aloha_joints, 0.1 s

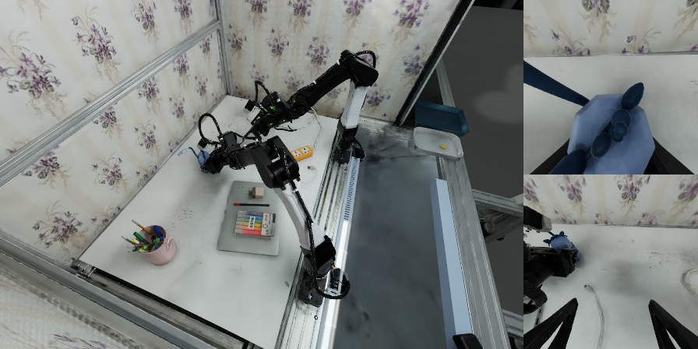R joints 27 95 53 3 19 14, 412 -139 132, 81 8 -58, 9 -100 0, 94. L joints -35 139 94 10 -28 -19, 554 32 39, 86 1 -51, 0 -100 -1, 59. Camera 82 574 770, 23 -59 -77, -93 -36 0
[-0.603, 2.434, 1.639, 0.166, -0.489, -0.327, 0.62, 0.466, 1.656, 0.917, 0.053, 0.325, 0.251, 0.99]

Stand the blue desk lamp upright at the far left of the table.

[-0.597, 2.406, 1.638, 0.150, -0.474, -0.319, 0.19, 0.466, 1.656, 0.917, 0.053, 0.325, 0.251, 1.00]
